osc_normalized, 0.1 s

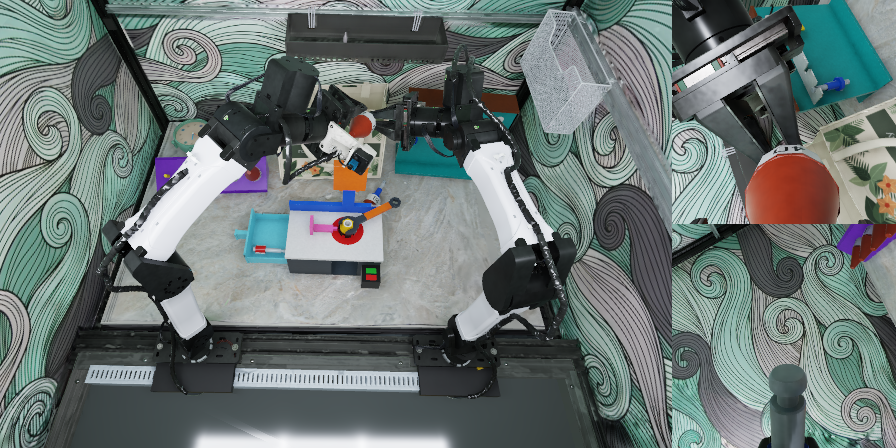R 372 -83 396, 31 92 -24, -49 -7 -87, 15. L 319 -39 435, 56 -68 -47, -26 40 -88, 69. Camera -194 -12 931, 51 0 -86, 1 -100 1

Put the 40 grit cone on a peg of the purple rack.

[0.000, 0.000, 0.000, 0.000, 0.000, 0.000, 1.00, 0.015, -0.022, -0.029, 0.006, 0.006, -0.012, -0.45]
